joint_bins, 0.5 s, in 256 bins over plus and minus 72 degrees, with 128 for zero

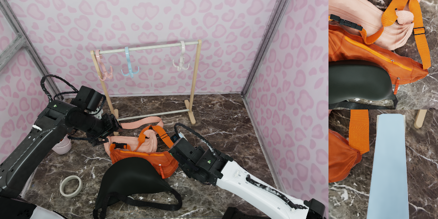R joints 49 64 58 -60 30 5, 221 -177 191, 60 -6 -80, 47 -78 42, 33. L joints -26 88 95 -73 13 -52, 291 125 259, 26 -37 -89, 34 -83 44, 67. Camera -111 -68 871, 65 -1 -76, -2 -100 -1

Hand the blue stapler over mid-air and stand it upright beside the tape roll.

152 151 134 160 140 123 55 118 143 150 124 129 112 178
